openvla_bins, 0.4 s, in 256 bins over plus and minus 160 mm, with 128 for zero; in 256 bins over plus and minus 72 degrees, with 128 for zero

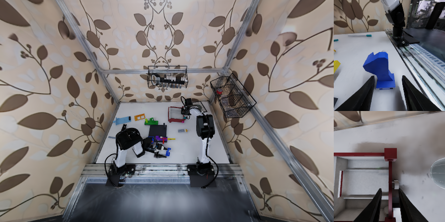R 180 19 1053, -12 17 98, 99 10 10, 34. L -9 350 828, 95 31 4, -22 76 -61, 55. Camera 896, -2 -64 -77

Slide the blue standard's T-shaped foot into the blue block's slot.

128 128 128 128 128 128 92 136 130 129 128 128 128 151
